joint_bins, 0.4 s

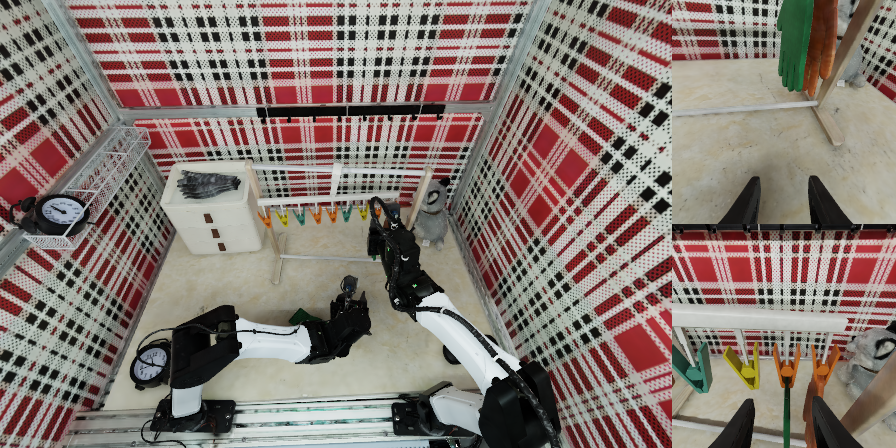R joints 25 70 52 10 19 3, 400 -178 308, 98 10 -15, 10 -99 -1, 41. L joints -70 112 64 19 -49 -30, 283 -117 130, 90 -29 -32, -27 -96 11, 32. Camera -122 -62 885, 67 1 -75, 1 -100 0

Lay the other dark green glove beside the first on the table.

128 128 128 128 128 128 120 134 170 169 170 113 190 92
